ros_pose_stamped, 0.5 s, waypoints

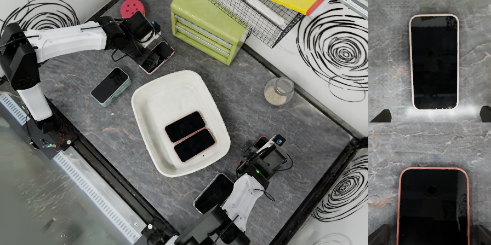R 446 -333 19, 52 1 -85, 1 -100 0, 93. L 427 229 74, 32 0 -95, 0 -100 0, 93. Camera 187 -200 902, 18 17 -97, 68 -73 0
right_pose: {position: {x: 0.4465, y: -0.3334, z: 0.0189}, orientation: {x: -0.962, y: -0.006, z: -0.272, w: 0.003}}
right_gripper: {position: 0.0930}
left_pose: {position: {x: 0.4266, y: 0.2286, z: 0.0740}, orientation: {x: -0.987, y: -0.002, z: -0.163, w: 0.000}}
left_gripper: {position: 0.0935}

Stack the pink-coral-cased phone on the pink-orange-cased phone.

right_pose: {position: {x: 0.4323, y: -0.3136, z: 0.1232}, orientation: {x: -0.968, y: 0.016, z: -0.250, w: 0.002}}
right_gripper: {position: 0.0937}
left_pose: {position: {x: 0.4266, y: 0.2288, z: 0.0742}, orientation: {x: -0.987, y: -0.002, z: -0.163, w: 0.000}}
left_gripper: {position: 0.0940}
